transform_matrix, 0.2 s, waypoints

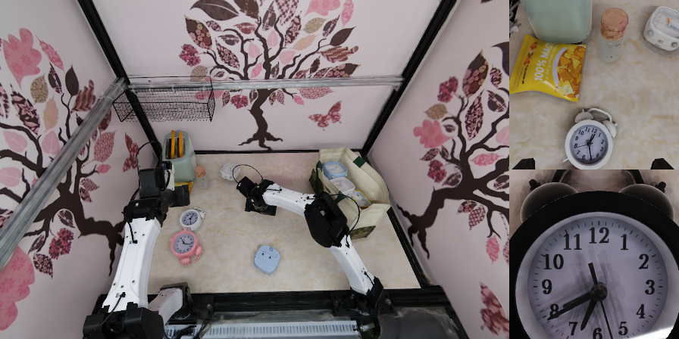R 373 22 27, 32 -8 -95, -21 -98 1, 86. L 317 333 250, 69 4 -72, 6 -100 0, 70. Camera -116 60 891, 64 -1 -77, -2 -100 -1
right matrix: 0.924 -0.214 0.316 0.373 -0.199 -0.977 -0.081 0.022 0.325 0.012 -0.945 0.027; gripper: 0.086
left matrix: 0.723 0.063 0.688 0.317 0.046 -0.998 0.044 0.333 0.690 0.000 -0.724 0.250; gripper: 0.070

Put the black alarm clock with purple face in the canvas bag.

right matrix: 0.926 -0.208 0.314 0.375 -0.194 -0.978 -0.076 0.021 0.323 0.009 -0.946 0.026
left matrix: 0.723 0.049 0.689 0.317 0.040 -0.999 0.029 0.332 0.690 0.007 -0.724 0.251
